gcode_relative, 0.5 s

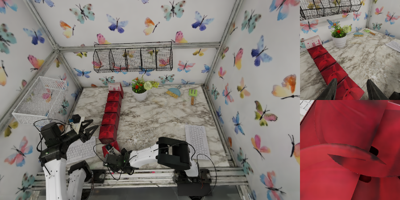R 91 141 38, 38 46 -80, 74 -68 -3, 81. L 202 239 262, 73 -63 -27, -65 -76 0, 50. Camera -147 -82 893, 63 2 -78, 0 -100 -3

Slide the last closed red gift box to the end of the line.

T1 G91 G1 X4.6 Y32.0 Z-1.3 A-0.9 B1.2 C-7.0 S82.1
T2 G91 G1 X0.0 Y0.0 Z0.0 A0.0 B0.0 C0.0 S50.2
